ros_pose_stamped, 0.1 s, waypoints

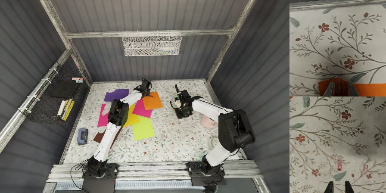R 325 -215 62, 18 5 -98, 25 -97 -1, 17. L 607 43 15, 68 -4 -73, -5 -100 0, 20. Camera -79 23 821, 62 2 -79, -1 -100 -3
right_pose: {position: {x: 0.3254, y: -0.2146, z: 0.0621}, orientation: {x: -0.988, y: -0.125, z: -0.094, w: 0.016}}
right_gripper: {position: 0.0172}
left_pose: {position: {x: 0.6067, y: 0.0429, z: 0.0153}, orientation: {x: 0.930, y: -0.026, z: 0.367, w: 0.009}}
left_gripper: {position: 0.0196}

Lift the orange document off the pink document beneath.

right_pose: {position: {x: 0.3253, y: -0.2138, z: 0.0614}, orientation: {x: -0.988, y: -0.120, z: -0.094, w: 0.011}}
right_gripper: {position: 0.0170}
left_pose: {position: {x: 0.6022, y: 0.0462, z: 0.0057}, orientation: {x: 0.935, y: -0.028, z: 0.354, w: 0.002}}
left_gripper: {position: 0.0187}
